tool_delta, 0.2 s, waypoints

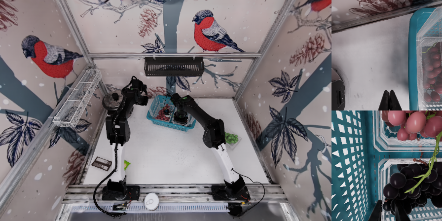R 94 799 567, -4 99 15, 26 -14 96, 15. L -162 734 686, 17 87 47, 96 -4 -27, 0. Camera 880, 0 77 64, 100 0 0

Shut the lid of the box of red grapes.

R506507485496500501501 L500500500500500500500
